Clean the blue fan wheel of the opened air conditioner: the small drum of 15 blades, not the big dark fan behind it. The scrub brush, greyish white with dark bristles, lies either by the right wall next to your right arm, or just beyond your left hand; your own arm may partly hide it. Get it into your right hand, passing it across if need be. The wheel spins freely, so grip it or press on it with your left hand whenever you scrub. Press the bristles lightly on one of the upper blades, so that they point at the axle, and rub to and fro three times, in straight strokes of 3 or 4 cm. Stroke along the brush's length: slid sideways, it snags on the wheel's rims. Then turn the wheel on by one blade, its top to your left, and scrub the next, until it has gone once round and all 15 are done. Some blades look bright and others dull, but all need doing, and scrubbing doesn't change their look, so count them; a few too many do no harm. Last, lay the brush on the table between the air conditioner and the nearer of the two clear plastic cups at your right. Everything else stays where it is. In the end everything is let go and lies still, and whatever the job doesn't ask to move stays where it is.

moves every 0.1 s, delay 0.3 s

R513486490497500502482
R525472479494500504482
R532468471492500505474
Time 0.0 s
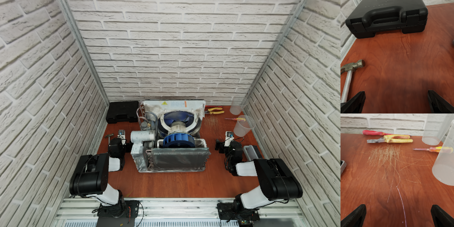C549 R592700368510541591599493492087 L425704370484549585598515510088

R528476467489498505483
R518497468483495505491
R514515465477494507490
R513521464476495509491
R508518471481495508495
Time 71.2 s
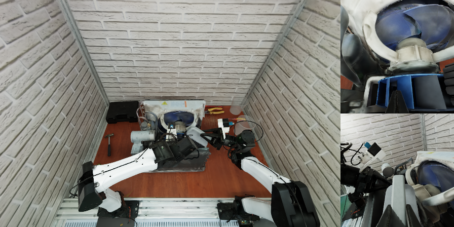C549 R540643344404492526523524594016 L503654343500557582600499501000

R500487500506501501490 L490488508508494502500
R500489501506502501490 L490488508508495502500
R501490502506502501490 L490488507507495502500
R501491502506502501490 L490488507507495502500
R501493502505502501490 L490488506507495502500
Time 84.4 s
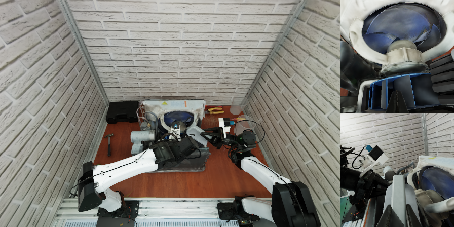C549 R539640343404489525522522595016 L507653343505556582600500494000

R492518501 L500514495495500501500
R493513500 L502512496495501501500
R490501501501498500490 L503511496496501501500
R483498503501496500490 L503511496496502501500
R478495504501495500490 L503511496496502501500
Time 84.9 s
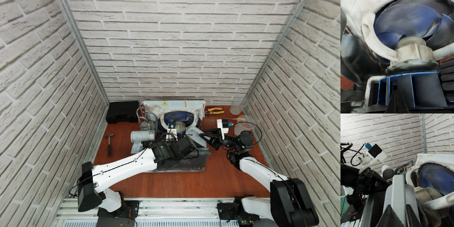C549 R538643344404488527524521595016 L503654343501559581600501499000

R475494506500494500490 L505510497496502500500
R474494506500494500490 L504509497497502500500
R475495506499494500490 L504508498497501500500
R488502503498497499490 L505508498497502500500
R501509499496499499490 L505508498497502500500
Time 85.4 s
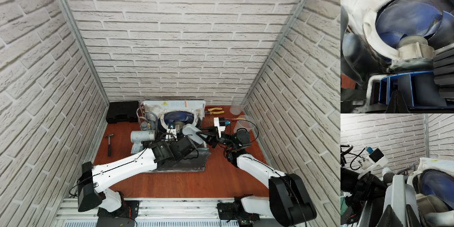C549 R533639345404486523520517596016 L503655342500559581600502499000

R510514496495501498490 L505508498497502500500
R515518494494502498490 L505508498497502500500
R518519491494502498490 L504508498497502500500
R517518489494501498490 L504507498
R504511492496497498490 L504508498497501500500
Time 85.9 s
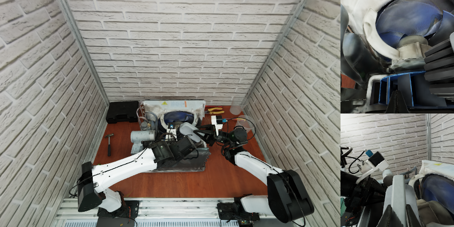C549 R533639346404486524521518596015 L503655342500559581600501499000

R490504495498494499490 L504508498497501500500
R481499499499492499490 L504508498497502500500
R476495501499492499490 L504507498497502501500
R473494502499492499490 L504508498497502501500
R473495503499493499490 L504507498498502500500
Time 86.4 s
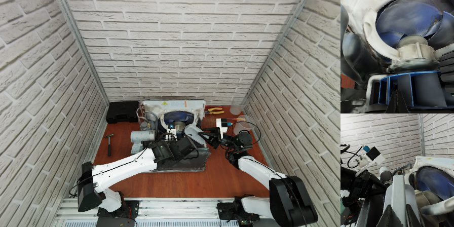C549 R536641345405487527524519595016 L503655342500559581600501499000

R487502502498496499490 L504507498
R501509500496499499490 L504507498
R511515497495501498490 L504507498
R515518493494502498490 L504507498498502500500
R518519491494502498490 L504507498498502501500
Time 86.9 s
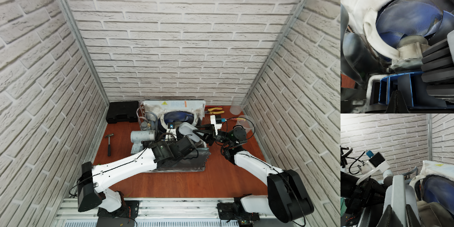C549 R530638346403486521518516597016 L502655342500559580600501499000

R517518488494500498490 L504508498497502501500
R504511492496497498490 L503508498497502501500
R491504495498494499490 L503508498497502501500
R481499498499492499490 L503508498497501501500
R475495500500492499490 L503508498497501501500
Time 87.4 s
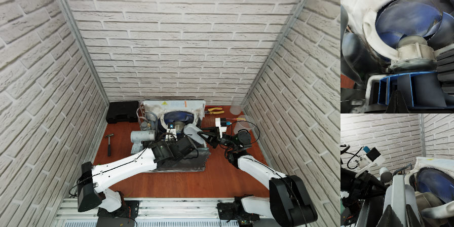C549 R537642345405487529526520595016 L503655342500559581600500499000

R472494502500492499490 L503508498498502501500
R473495503499493499490 L503508498498502501500
R488502502497496499490 L503508498498502501500
R501509500496499499490 L504507498498501501500
R511514497495501499490 L504507498497501501500
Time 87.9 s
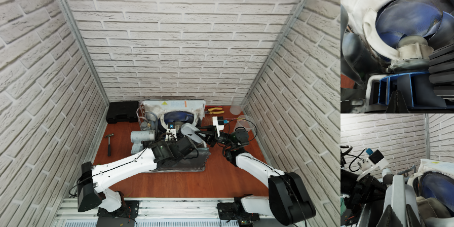C549 R531638346403486522519516597016 L503655342500559581600500499000

R515518493494501498490 L504507498497502501500
R518519491494501498490 L504507498498502501500
R517519488494500498490 L504507498498502501500
R515505489495499498490 L504507498497502501500
R512494490496497499490 L503507498497501501500
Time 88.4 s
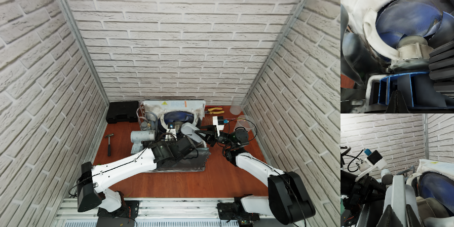C549 R534640346404486526523518596016 L503655342500559581600500499000

R507489492497496499490 L503508498497501501500
R502493493497495499490 L503506498498501501500
R498497495497495499490 L502505499499500502500
R497498495498496499490 L500501502502499502500
R497497496499496500490 L498498504504497502500
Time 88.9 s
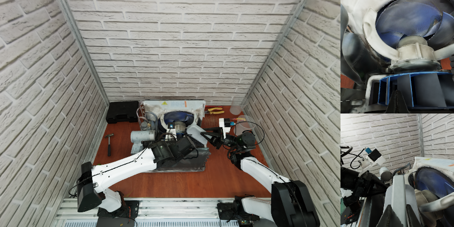C549 R540640344405488529526520594016 L503655342501559581600500499000

R497496496499496500490 L498495506506496502500
R497496496499496500490 L496493507507495502500
R497496496500496500490 L495491509509495502500
R497496496500496499490 L495488510510494501500
R498496497 L494486511511493501500
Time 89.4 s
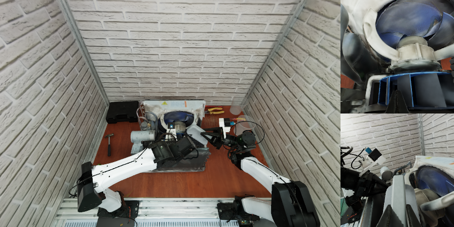C549 R540641344405488528525522594016 L503655343500558581600501500000

R499497498 L494485510510494501500
L493486509510494501500
R499502500 L493486508509495501500
L493486508508495501500
L493487507508495501500
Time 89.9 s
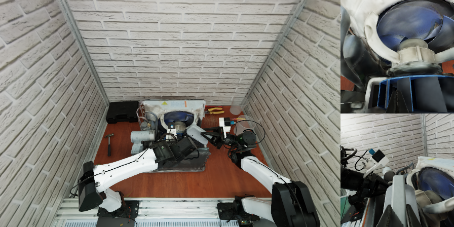C549 R539639343404489525522521595016 L503655344499556583600501501000

L493487507508495501500
L493487507508495501500
L493487507508495502500
L492488506507495502500
L492488505506496502500
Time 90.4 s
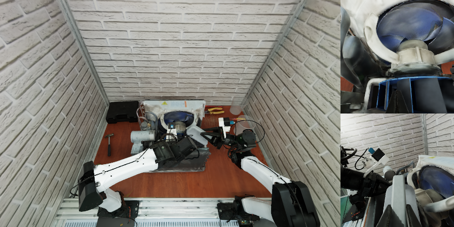C549 R539640343404489525522522595016 L503654344499555583600500502000

L492488504505496501500
L493489503505497501500
L495491502503498500500
L497493501
L498494500
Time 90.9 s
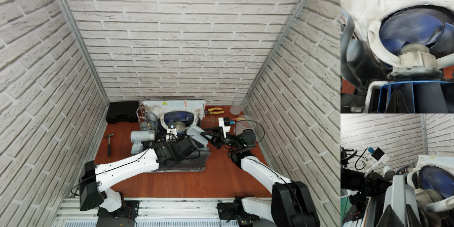C549 R539640343404489525522522595016 L502653345495552585600502505000

L499495500
L499495500
L499496500
L499497499
L499498499
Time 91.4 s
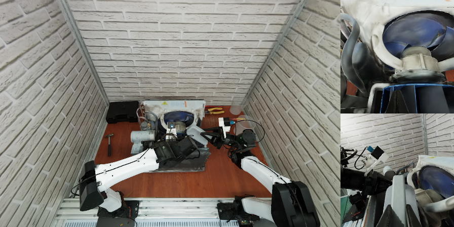C549 R539640343404489525522522595016 L502652346494550586600502506000

L499498499
hold
hold
hold
hold
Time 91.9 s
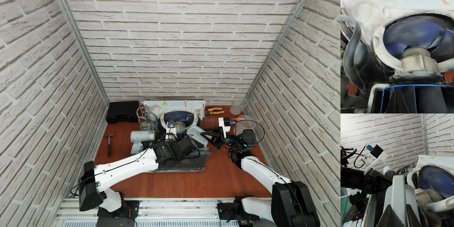C549 R539640343404489525522522595016 L502651345494550586600501506000

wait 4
L515495501502506500500
L529488502505513500500
L529487503505512500500
L532493499502515499500
R500500499500501501490 L532501495497517499500
L526511491492516500500
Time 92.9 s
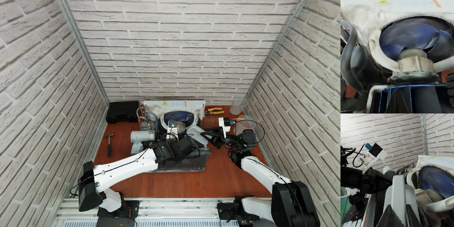C549 R539640343404489525522522595016 L505649346500548588600502499000

R501500499 L519518487488514500500
L512515490491509500500
R500502499 L508511493494506500500
R500503499 L499508496497500500500
R500503499 L492509497497496500500
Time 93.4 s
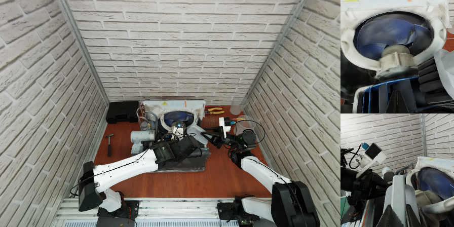C549 R540639344404488526523521595016 L512651344512554583599501485000

R501503499499500501490 L485513497495492501500
R500503499 L479516496494490502500
R499505499 L477519495493489502500
R498505501 L477521493492490503500
R495512501 L483520494492493503500
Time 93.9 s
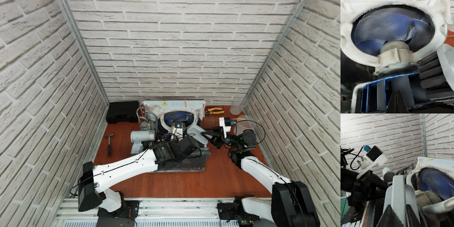C549 R540639343404488526523521595016 L510652343511556582599499488000

R491519502 L489518494493496503500
R491517501 L495515495495499503500
R494511501 L499513496496500502500
R490502503502498499490 L501512496496500501500
R485499505502497499490 L501512496496500501500
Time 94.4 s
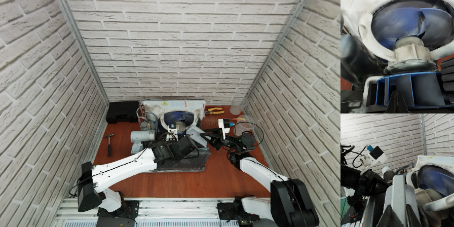C549 R538643343404487527523522595016 L504654343502559581600500498000

R479495507502496499490 L501512496496501502500
R476494508501495499490 L503511497497501501500
R475494508501495499490 L504509498
R476495508500495499490 L504509498
R489502505499498499490 L504509498
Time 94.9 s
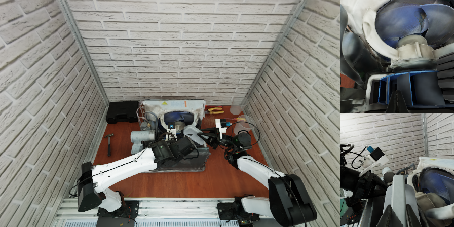C549 R534640344404485524521519596016 L503655342500560580600501499000

R502509502498500498490 L504508499
R511514499497502498490 L504508499
R516517496496503498490 L504508498
R519519493495503497490 L504508498
R519519491495502497490 L504508498
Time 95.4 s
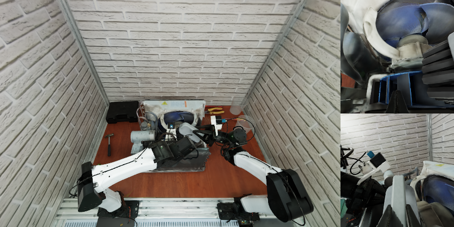C549 R531638345404484522519517597015 L502655342500560580600501499000

R505512494497498498490 L504508498498502501500
R491504498499495498490 L504508498498502501500
R482498502500493498490 L504508498498502501500
R476495504501492498490 L504508498498502501500
R474494505501492499490 L505507498497502500500
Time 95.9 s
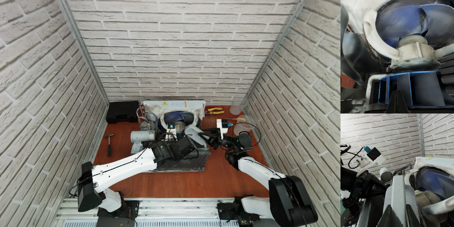C549 R537642345405485529526520595016 L503655342500560580600501500000

R475495505500493499490 L505507498497502500500
R489502502499497499490 L506507498497502500500
R501509500498500498490 L506507498497502500500
R511514497497501497490 L506507498497502500500
R516517495496502497490 L506507498497502500500
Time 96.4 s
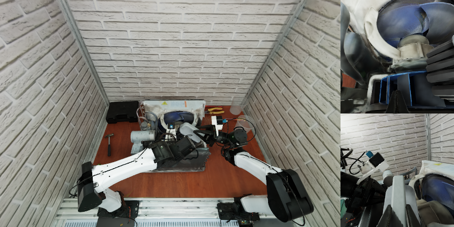C549 R530638346404484521518518597015 L502655342499559580600502500000

R519519492496502497490 L506507498497502500500
R518518490496501497490 L505507498497502500500
R505511493498498498490 L505507498497502500500
R491504497499495498490 L505507498497502500500
R482499501500493498490 L505507498497502500500
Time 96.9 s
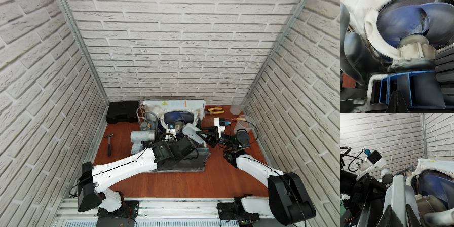C549 R536641345405485528525520595015 L502655342499559580600501500000

R476495503501492499490 L505507498497502500500
R474494504501492499490 L505507498497502500500
R475495505501493499490 L505507498498502500500
R488502502499496498490 L506506498498502500500
R501508500498499498490 L506506498498502500500
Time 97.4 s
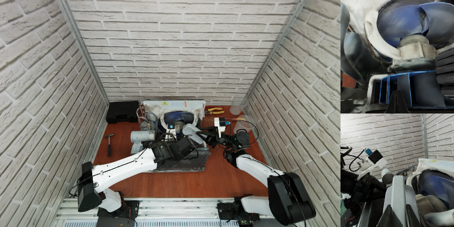C549 R533640345404484524521519596016 L502655342499559580600502500000

R511514498497502497490 L506506498498502500500
R516517495496502497490 L506506498498502500500
R519519492496502497490 L506506498497502500500
R518518491496501497490 L506506498497502500500
R516505491497499497490 L506506498497502500500
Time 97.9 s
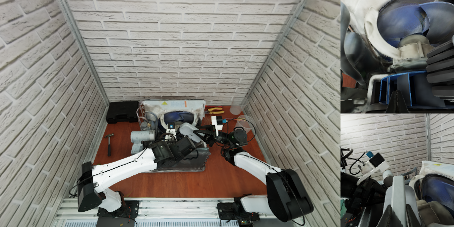C549 R533639346404484524521518596015 L502655342499559580600502500000

R512494492497498498490 L506506498497502500500
R508489493498497498490 L505507498497502500500
R503492495499496499490 L505505499498501500500
R500497497499496499490 L504505500499501500500
R499498498499497499490 L502500502502499500500
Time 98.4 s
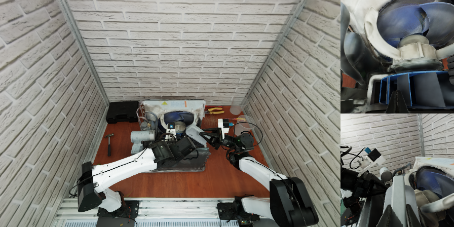C549 R539641344405486529526521594016 L502655342499559580600502500000

R499497499500497499490 L501497505504498500500
R499497499501497499490 L500494506506497500500
R499497499501497499490 L499492508507496500500
R499497499 L497490509509495500500
R499497500 L496488510510494500500
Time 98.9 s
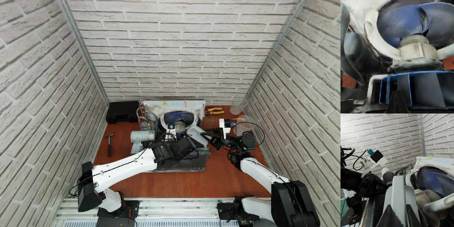C549 R540640343405487528525522594016 L502655342499559581600502500000

R500498501 L495486510510494500500
L495485510510494500500
L495486509509495499500
L494486508508495499500
L494486507507496500500
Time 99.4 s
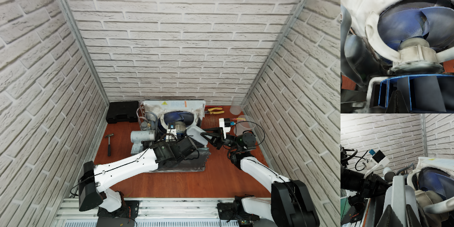C549 R539640343404487526523521595016 L503655343497556583600502502000

L494487506507496500500
L494487506507496500500
L494487507507496500500
L493487506507496500500
L493488506506496501500
